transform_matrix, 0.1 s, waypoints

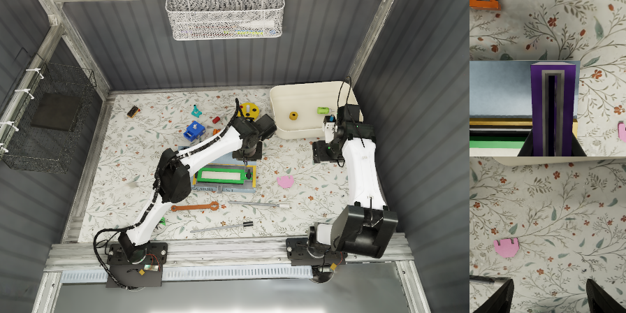R 262 -346 175, 30 0 -95, 1 -100 0, 73. L 326 -85 87, 26 -1 -97, -10 -100 -1, 22. Camera -182 -48 959, 50 1 -86, -3 -100 -3
right matrix: 0.954 0.008 0.299 0.262 0.007 -1.000 0.004 -0.346 0.299 -0.002 -0.954 0.175; gripper: 0.073
left matrix: 0.961 -0.095 0.258 0.326 -0.095 -0.995 -0.014 -0.085 0.258 -0.011 -0.966 0.087; gripper: 0.022

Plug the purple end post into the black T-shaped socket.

right matrix: 0.953 0.006 0.303 0.263 0.004 -1.000 0.005 -0.345 0.303 -0.004 -0.953 0.177; gripper: 0.074
left matrix: 0.963 -0.098 0.253 0.324 -0.098 -0.995 -0.013 -0.085 0.253 -0.012 -0.967 0.089; gripper: 0.000
